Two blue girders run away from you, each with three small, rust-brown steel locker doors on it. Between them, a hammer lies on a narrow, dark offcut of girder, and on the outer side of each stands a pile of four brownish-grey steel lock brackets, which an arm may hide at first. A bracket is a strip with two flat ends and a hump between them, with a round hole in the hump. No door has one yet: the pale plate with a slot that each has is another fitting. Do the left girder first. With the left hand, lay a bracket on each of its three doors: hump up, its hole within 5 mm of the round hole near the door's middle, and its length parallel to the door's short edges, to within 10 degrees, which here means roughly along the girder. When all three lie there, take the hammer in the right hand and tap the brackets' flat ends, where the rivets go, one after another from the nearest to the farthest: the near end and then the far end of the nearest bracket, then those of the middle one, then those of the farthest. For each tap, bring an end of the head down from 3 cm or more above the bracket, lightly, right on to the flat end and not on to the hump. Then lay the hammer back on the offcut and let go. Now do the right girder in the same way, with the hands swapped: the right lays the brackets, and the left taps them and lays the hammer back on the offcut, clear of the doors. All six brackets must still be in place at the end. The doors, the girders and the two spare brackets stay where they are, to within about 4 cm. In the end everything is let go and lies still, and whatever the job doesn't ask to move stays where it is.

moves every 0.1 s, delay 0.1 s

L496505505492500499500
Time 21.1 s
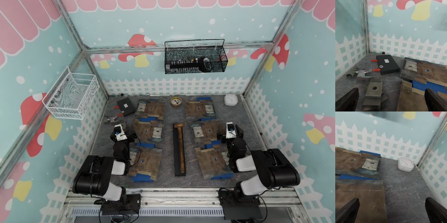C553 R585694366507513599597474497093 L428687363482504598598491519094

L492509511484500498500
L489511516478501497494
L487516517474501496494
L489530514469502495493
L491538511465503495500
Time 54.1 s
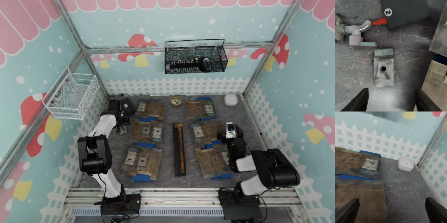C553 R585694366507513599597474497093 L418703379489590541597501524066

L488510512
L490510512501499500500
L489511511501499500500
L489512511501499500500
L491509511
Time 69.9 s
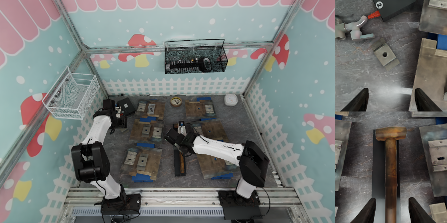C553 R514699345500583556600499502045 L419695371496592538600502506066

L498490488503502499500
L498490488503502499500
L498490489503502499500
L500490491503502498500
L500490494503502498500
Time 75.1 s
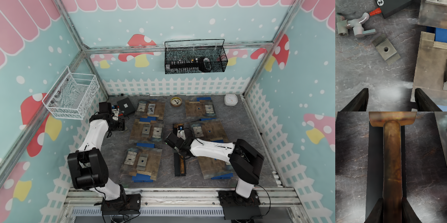C553 R513708344497583555600502503022 L418693366498591541600500504066

R496451509512502512490
R497469509509502507490
R497478509508502505490
R497478509508502505490
R496478509508502506490
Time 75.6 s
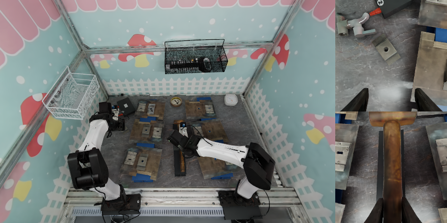C553 R512700344491581558600509503023 L418693366498591541600500504066

R496479509508502505490
R497479509507502505490
R498482508507502504490
R498488506505502503490
R498493504503501501490
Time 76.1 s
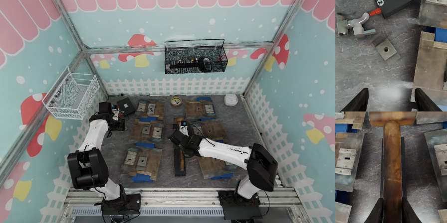C553 R512695346488577562599513503023 L418693366498591541600500504066

R499498502
hold
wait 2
R489492497501499508490
R479483494502497516490
R467482489502495523490
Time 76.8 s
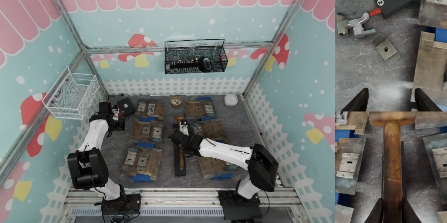C553 R511694347487575565599515502023 L418693366498591541600500504066

R457484483501493528490
R451492476498490530490
R449497474496489530490
R449497471494487530490
R449492470494487532490
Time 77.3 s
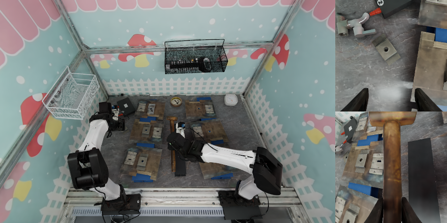C553 R499690342464567565591540509023 L418693366498591541600500504066

R448488467494485533490
R449485464494484533490
R451481461493483533490
R452477459493482533490
R456474456493481533490
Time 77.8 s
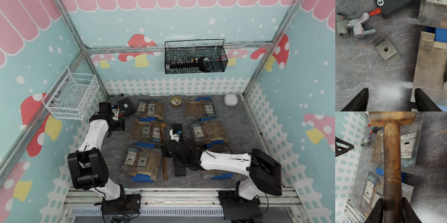C553 R485690331439556555574566515023 L418693366498591541600500504066

R459472454493480533490
R463472450492478532490
R466472447492477532490
R471471444492476531490
R474472441492475530490
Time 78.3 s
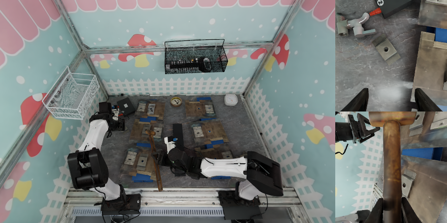C553 R474687317417539540549585518023 L418693366498591541600500504066

R480476455494479524490
R484478454494478523490
R488481450494477523490
R491486456495479519490
R494487448495477518490
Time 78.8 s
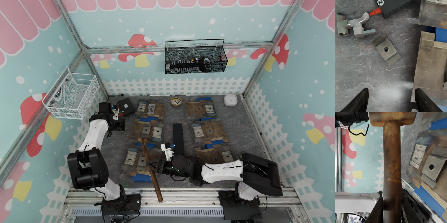C553 R469683304405522523526595517023 L418693366498591541600500504066

R497485448495476518490
R499484451495478518490
R500492456495479513490
R502498462496482509490
R504501467496483506490
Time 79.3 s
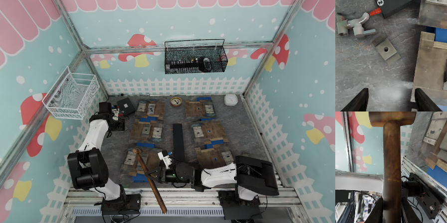C553 R469683292401512507513598513023 L418693366498591541600500504066

R504503470497485505490
R504503471497485504490
R503503473498486504490
R503503473498487504490
R503503474498487504490
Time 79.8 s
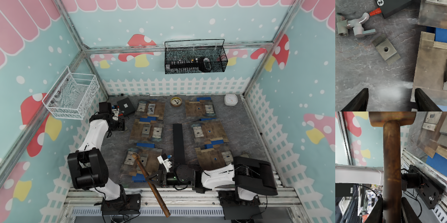C553 R469685288401513500513599509023 L418693366498591541600500504066

R504503475498487504490
R504502476499487504490
R504499478499488505490
R503497480500489505490
R502496481500489506490
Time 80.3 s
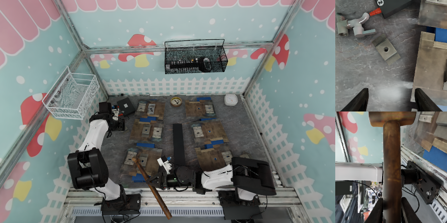C553 R470688285401515497515599507023 L418693366498591541600500504066

R502496481500490506490
R502496482500490506490
R503496482500490505490
R502495483500491505490
R501492487501492505490
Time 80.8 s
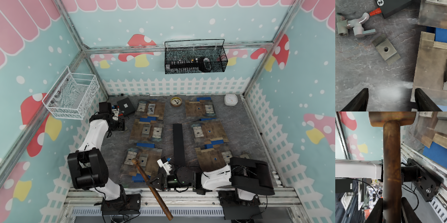C553 R470689283401514494514599507023 L418693366498591541600500504066

R500491491501494505490
R500492496501497504490
R500495499
hold
R500502502
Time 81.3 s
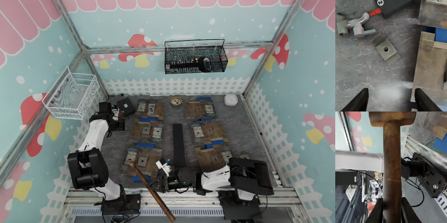C553 R470686280401509487508599508023 L418693366498591541600500504066

R500503502
R500503502
R500503501
R500502501
R500502501
R500502501
R500502501
R500502500
R500502500
R500502500
R500502501
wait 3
